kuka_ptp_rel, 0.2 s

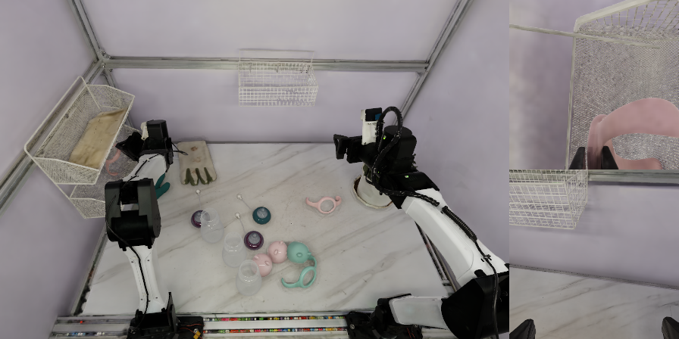R joints 9 75 69 -9 -1 0, 430 -226 342, 95 17 -27, 18 -98 0, 93. L joints 5 118 90 -1 -62 54, 508 501 221, 33 92 -22, 10 -27 -96, 10. Camera -143 82 870, 65 -3 -76, -2 -100 2

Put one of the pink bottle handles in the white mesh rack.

L: PTP_REL {A1 0.07, A2 -0.04, A3 -0.01, A4 -0.24, A5 0.20, A6 -0.06}
L: GRIP(0.0)
